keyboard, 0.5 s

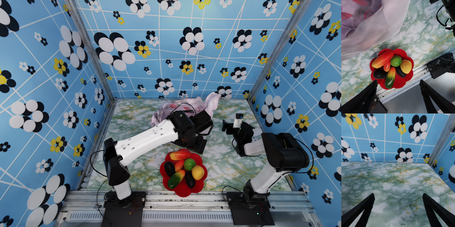R 390 726 558, 2 24 97, 100 -2 -2, 92. L 99 603 319, 24 95 18, 88 -14 -45, 84. Camera 842, 0 76 65, 100 0 0

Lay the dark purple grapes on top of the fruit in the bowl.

L> a20 r21 w53 i10 e9 l1 z2
